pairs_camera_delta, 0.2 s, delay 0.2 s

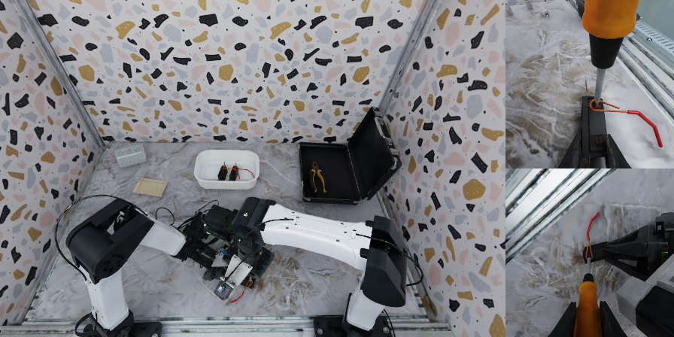R -7 257 714, -1 66 75, -81 -45 38, 20. L -43 320 816, 81 57 15, -37 68 -63, 24. Camera 855, 3 -66 -75

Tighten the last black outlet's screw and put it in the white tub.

R: position x=-1 y=+4 z=+5 rotation rx=+0.0 ry=+0.1 rz=+0.4 grip=-20 | L: position x=+0 y=+0 z=+0 grip=-24
